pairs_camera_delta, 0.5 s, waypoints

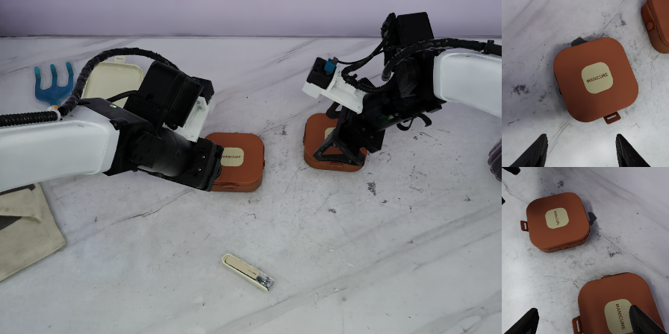R 122 -53 831, -63 30 72, 31 -75 58, 85. L -82 -3 804, 27 14 95, 92 25 -30, 63. Camera 724, -1 -59 -80

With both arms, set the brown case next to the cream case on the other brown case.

R: position x=-79 y=+14 z=+15 rotation rx=+0.2 ry=-8.6 rz=-11.6 grip=+8 | L: position x=-13 y=-38 z=+34 rotation rx=+14.0 ry=+44.4 rz=+33.3 grip=+27
